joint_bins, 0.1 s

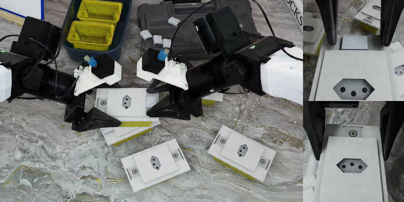R joints 33 90 63 -28 -41 -44, 263 -7 160, 0 79 -61, 100 0 0, 47. L joints -19 87 54 -28 52 56, 266 70 141, 1 -84 -54, -100 -1 0, 77. Camera -110 3 746, 54 -1 -84, -1 -100 1

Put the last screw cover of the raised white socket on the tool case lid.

128 128 128 128 128 128 135 128 128 128 128 128 128 104
